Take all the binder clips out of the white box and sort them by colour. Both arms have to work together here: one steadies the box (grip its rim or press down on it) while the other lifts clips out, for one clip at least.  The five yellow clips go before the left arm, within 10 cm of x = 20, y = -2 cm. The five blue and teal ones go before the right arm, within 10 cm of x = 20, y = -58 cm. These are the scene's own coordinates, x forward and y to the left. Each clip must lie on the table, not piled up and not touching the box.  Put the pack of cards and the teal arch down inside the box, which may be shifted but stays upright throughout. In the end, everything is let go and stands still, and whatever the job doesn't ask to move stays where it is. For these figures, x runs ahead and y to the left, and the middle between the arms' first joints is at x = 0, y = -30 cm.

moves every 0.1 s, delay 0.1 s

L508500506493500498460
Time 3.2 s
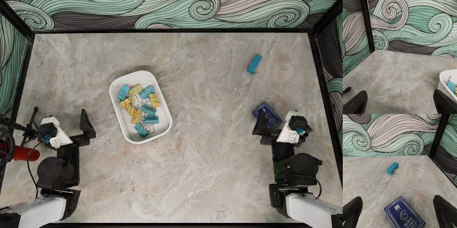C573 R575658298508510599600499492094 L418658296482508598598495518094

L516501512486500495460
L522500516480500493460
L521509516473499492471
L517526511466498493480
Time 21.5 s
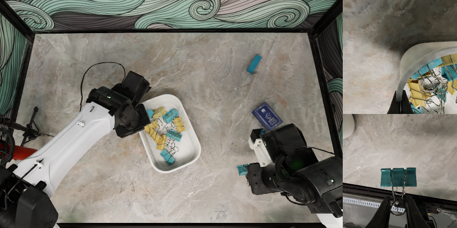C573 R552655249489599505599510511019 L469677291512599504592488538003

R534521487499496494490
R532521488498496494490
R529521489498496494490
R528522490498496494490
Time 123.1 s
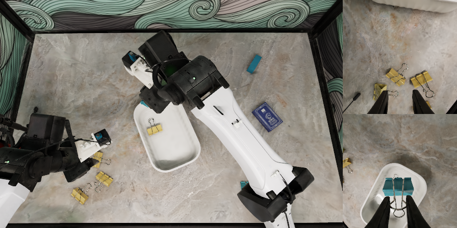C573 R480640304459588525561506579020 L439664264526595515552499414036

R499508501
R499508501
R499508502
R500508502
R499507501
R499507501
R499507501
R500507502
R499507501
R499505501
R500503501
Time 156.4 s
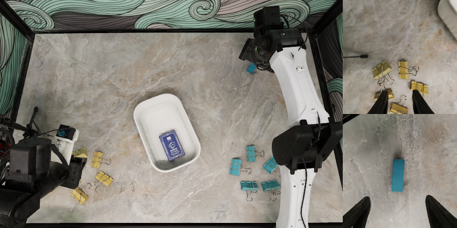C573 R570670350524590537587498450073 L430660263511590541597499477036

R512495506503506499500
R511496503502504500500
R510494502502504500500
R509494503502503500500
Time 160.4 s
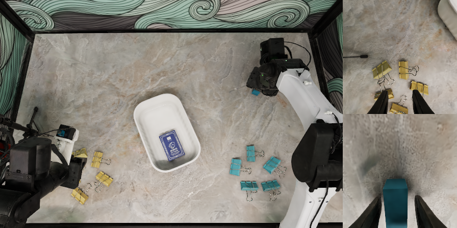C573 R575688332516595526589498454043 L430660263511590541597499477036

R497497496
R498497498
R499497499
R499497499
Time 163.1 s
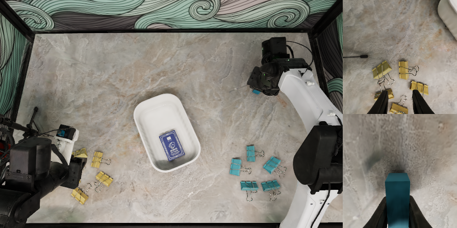C573 R574684333514595527590499456022 L430660263511590541597499477036

R500448495
R500454491496500500490
R501476487494500500490
R501496484492500500490
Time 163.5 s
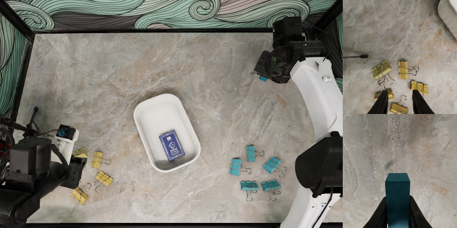C573 R574664336514593533590502456022 L430660263511590541597499477036

R500510484491500500490
R500512488493500500490
R500510492495500500490
R500509494496500500490
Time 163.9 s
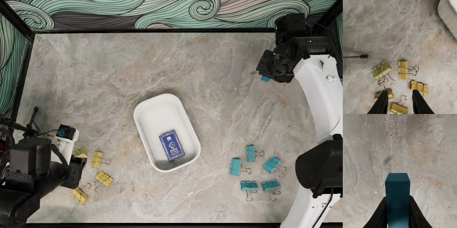C573 R574665333514595529590500456022 L430660263511590541597499477036

R500509495496500500490
R500509496497500500490
R500508497
R500507498
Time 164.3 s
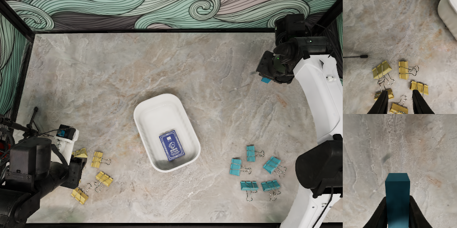C573 R574665332514595528590500456022 L430660263511590541597499477036

R500506499
R500504500
R500504500
R500504500
R500504501
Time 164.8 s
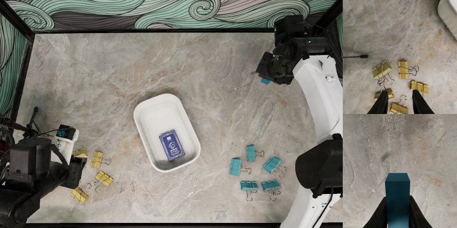C573 R574666332514595526590499456022 L430660263511590541597499477036

R500502501
R500502502
R500502502
R500502502
R500502502
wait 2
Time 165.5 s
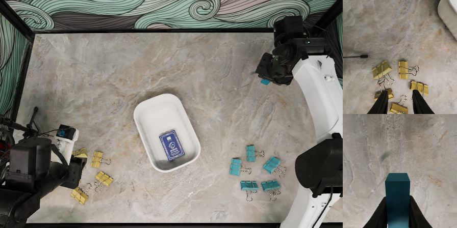C573 R574667332514596526590499456022 L430660263511590541597499477036

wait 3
R486496495
R473494489
R463494484
R454490480
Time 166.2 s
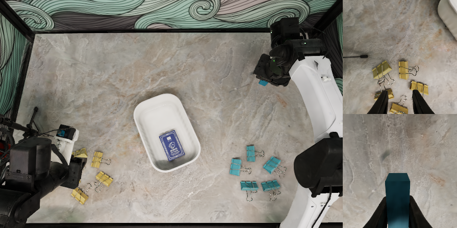C573 R570670330514596523590498456022 L430660263511590541597499477036

R455482481503500500490
R459475483506502500490
R462475484506503500490
R462478482505503499490
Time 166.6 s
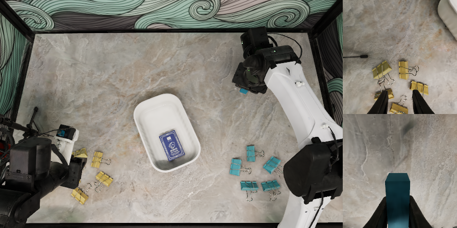C573 R554670324513596523591497458022 L430660263511590541597499477036

R475481486504503499490
R475484484504502499490
R474483482503503499490
R467482480504503499490
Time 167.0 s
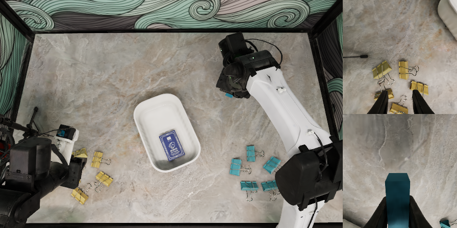C573 R544671321514596523591497458022 L430660263511590541597499477036

R474481484504502500490
R472481482503502500490
R473482481503502500490
R471482480503503499490
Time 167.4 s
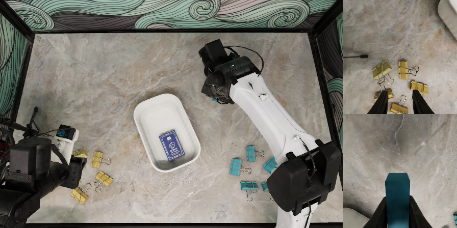C573 R533671317513596525591498458022 L430660263511590541597499477036

R466481479503502499490
R462481478
R469482483502502499490
R471487483501503499490
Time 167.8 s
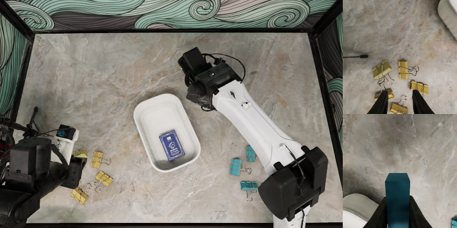C573 R519667312512595527592500460022 L430660263511590541597499477036

R471494482500503498490
R479499483499503497490
R476500481498502496490
R474498482499502496490
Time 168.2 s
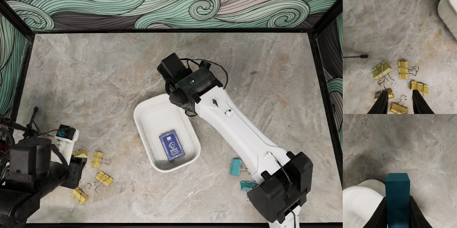C573 R509667308511595528591501459022 L430660263511590541597499477036

R471496482500502497490
R469497479499501497490
R472498479499501496490
R476500481499502496490
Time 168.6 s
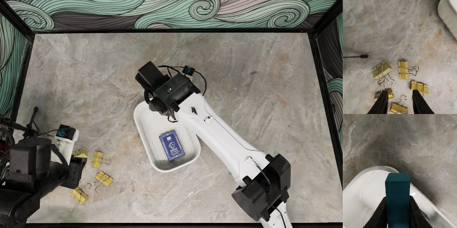C573 R496666304510595529592503460022 L430660263511590541597499477036

R483507483499502495490
R489514485498502495490
R496519489498502495490
R500522493499502496490
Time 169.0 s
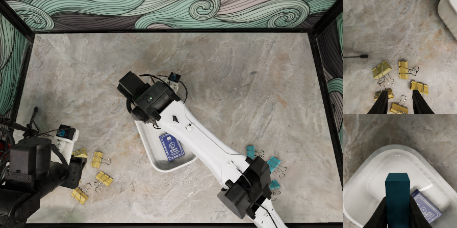C573 R489670300511595528592501460022 L430660263511590541597499477036

R503523496500502497490
R504524497501501497490
R502519499
R500513501503501500490
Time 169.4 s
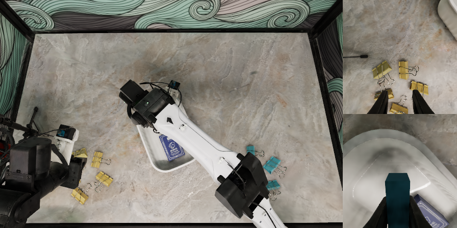C573 R491680298515596524591496459022 L430660263511590541597499477036

R499503502504500500490
R499500502504500500490
R501501500
R502503498
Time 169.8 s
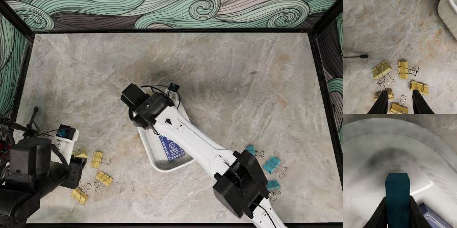C573 R490684300513596526591499459022 L430660263511590541597499477036

R503500498
R502499498
R502500498
R503501498
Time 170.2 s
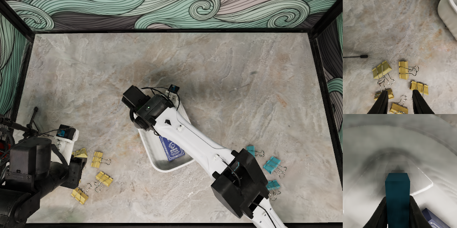C573 R490687299513596526591499459022 L430660263511590541597499477036

R503500497
R503498498
R504497497
R504497497
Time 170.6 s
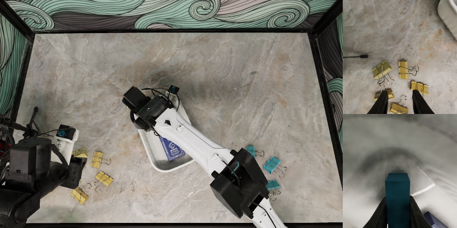C573 R490687300513596527591499459022 L430660263511590541597499477036

R504497497
R504497497
R504497497
R504497497
R504497497
R503497498
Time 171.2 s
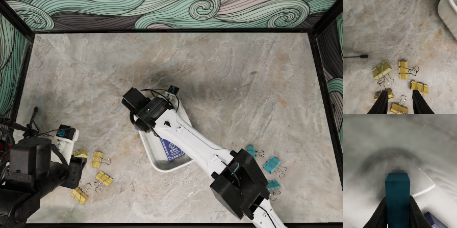C573 R490687300514595528591499459022 L430660263511590541597499477036

R503498498
R503498498
R503498498
R502498498
R502498498
R502498498
R501498499
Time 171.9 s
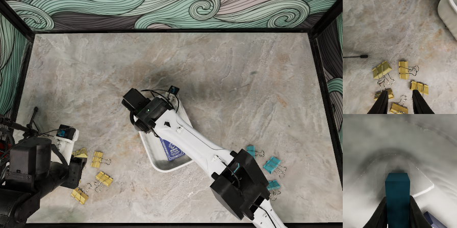C573 R490687299515595528591498459022 L430660263511590541597499477036

R500498499
R499498500
R498498501
R498498501
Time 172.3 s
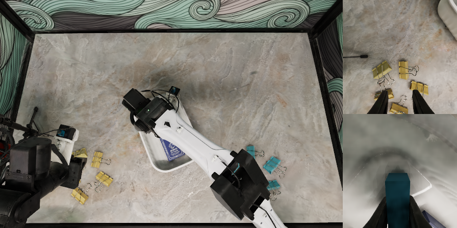C573 R491687299516595528591497459022 L430660263511590541597499477036

R498498501
R498498501
R498498501
R498498501
R498498501
R498498501500500501517
R498498501500500501517
R498498501500500501516
R497498501
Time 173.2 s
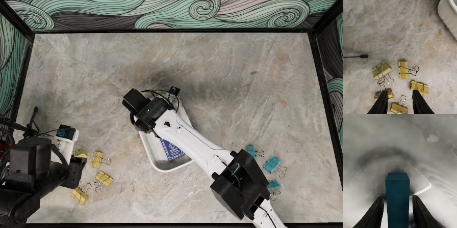C573 R491687299516595527591497459038 L430660263511590541597499477036

R497498501
R497498502
R498499501
R499485500
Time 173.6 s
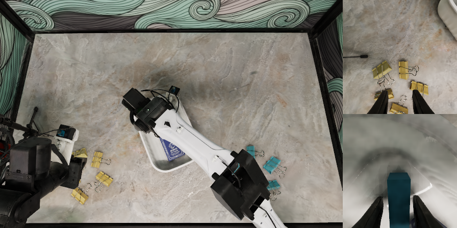C573 R490686299515595528591498459039 L430660263511590541597499477036

R499471499
R500450499
R502439497499498500500
R520453489497498498500
